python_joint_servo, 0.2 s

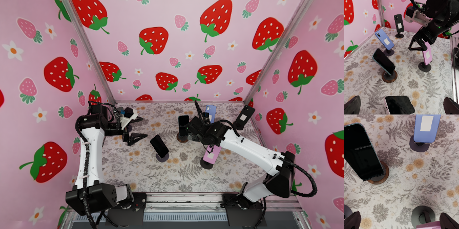R joints 51 90 84 -63 31 54, 287 -90 228, 59 -9 -80, -16 -99 -1, 95. L joints 14 76 85 -85 68 75, 246 207 355, 31 -88 -35, -94 -33 1, 95. Camera -114 70 888, 63 0 -77, 0 -100 0
right.servo_j([0.893, 1.569, 1.469, -1.099, 0.545, 0.939])
right.gripper.move(0.095)
left.servo_j([0.244, 1.318, 1.477, -1.492, 1.195, 1.314])
left.gripper.move(0.095)

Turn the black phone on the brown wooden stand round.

right.servo_j([0.842, 1.678, 1.534, -0.939, 0.455, 0.716])
right.gripper.move(0.096)
left.gripper.move(0.096)
